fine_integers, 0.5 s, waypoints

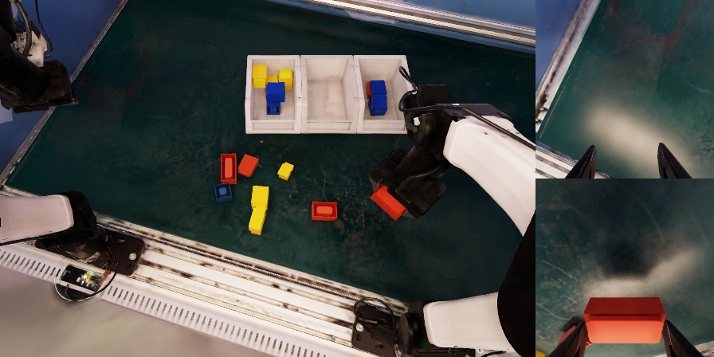R 233 -225 70, -1 5 -100, -51 -86 -4, 63. L 215 428 151, 30 16 -94, 49 -87 1, 52. Camera -87 -78 699, 42 13 -90, 28 -96 -1
23314,-22525,7015,-29857,8245,330,6319,21507,42763,15128,-29224,-7765,-5086,5248

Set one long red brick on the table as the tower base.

23353,-25919,7310,-28987,11847,-252,5246,21516,42762,15083,-29295,-7620,-4984,5195
